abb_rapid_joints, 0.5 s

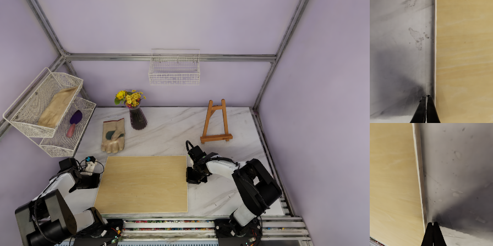R joints 33 92 45 -31 -18 36, 208 -100 18, -3 35 -94, 0 -94 -35, 0. L joints 30 71 28 -32 15 27, 208 373 22, 35 -12 -93, 0 -99 12, 0. Camera -120 -61 902, 63 -1 -78, -1 -100 1
T_ROB_R: MoveAbsJ [32.9,92.4,44.9,-31.3,-17.9,35.6], vmax, fine, tool0;
T_ROB_R: g_MoveTo 0.0;
T_ROB_L: MoveAbsJ [30.4,71.4,27.8,-32.1,15.4,27.0], vmax, fine, tool0;
T_ROB_L: g_MoveTo 0.0;

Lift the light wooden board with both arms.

T_ROB_R: MoveAbsJ [32.8,93.0,43.5,-28.5,-18.1,36.3], vmax, fine, tool0;
T_ROB_L: MoveAbsJ [30.2,73.0,26.0,-29.4,14.1,26.7], vmax, fine, tool0;
